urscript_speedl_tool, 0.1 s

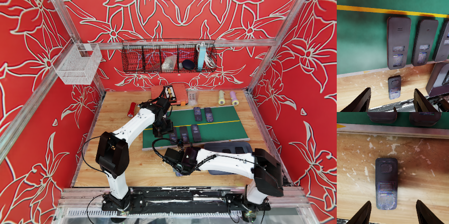R 55 788 269, -4 94 34, 99 -1 14, 66. L -21 739 410, 30 96 0, 95 -29 11, 61. Camera 864, -2 79 61, 100 2 0

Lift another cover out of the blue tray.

speedl(in_tool([-0.011, 0.151, 0.000, -0.05, -0.20, 0.06]), a=5) # right
rq_move(83) # right
speedl(in_tool([-0.010, -0.008, -0.016, -0.14, -0.01, 0.00]), a=5) # left
rq_move(86) # left
